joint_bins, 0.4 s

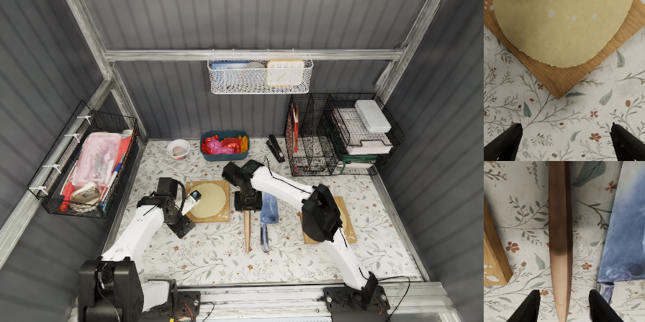R joints 48 135 122 -76 1 49, 304 36 62, -2 -1 -100, -2 -100 1, 45. L joints -3 73 47 -47 -1 44, 258 294 82, 28 -1 -96, -69 -70 -19, 88. Camera -117 65 882, 63 -1 -77, -2 -100 -1

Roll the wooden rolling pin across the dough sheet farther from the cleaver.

129 130 115 143 128 129 130 128 128 128 128 129 128 255
